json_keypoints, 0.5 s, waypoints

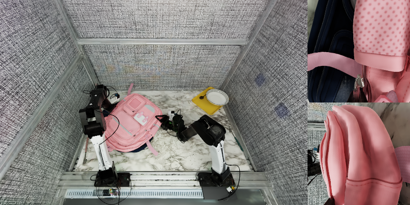R 385 32 66, 58 78 -23, -9 -22 -97, 56. L 466 394 72, 20 -7 -98, -57 -82 -6, 5. Camera -127 65 886, 64 0 -77, 0 -100 0
{"right": {"points": [315.8, -61.9, 93.7, 388.8, 40.3, 102.9, 381.8, 23.4, 28.7]}, "left": {"points": [442.7, 402.6, 189.8, 459.4, 384.1, 71.8, 473.4, 404.3, 73.2]}}

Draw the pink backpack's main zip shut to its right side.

{"right": {"points": [315.3, -59.2, 88.0, 386.3, 38.3, 74.9, 382.8, 29.9, 41.0]}, "left": {"points": [443.8, 401.3, 189.7, 463.0, 385.2, 71.9, 474.5, 401.4, 73.2]}}
